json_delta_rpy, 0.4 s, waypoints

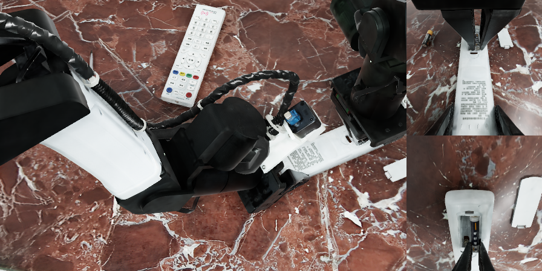R 307 -140 33, 2 -3 -100, -82 -58 0, 9. L 254 -54 17, 48 -67 -57, -82 -58 -1, 49. Camera -107 -4 700, 49 10 -87, 19 -98 0

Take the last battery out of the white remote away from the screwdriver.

{"right": {"position": {"x": -0.4, "y": 2.2, "z": 10.5}, "rotation": {"roll": -0.1, "pitch": -0.3, "yaw": 0.2}, "grip": 0.05}, "left": {"position": {"x": 1.0, "y": -0.1, "z": 0.5}, "rotation": {"roll": -0.3, "pitch": 0.1, "yaw": -0.3}, "grip": 0.07}}
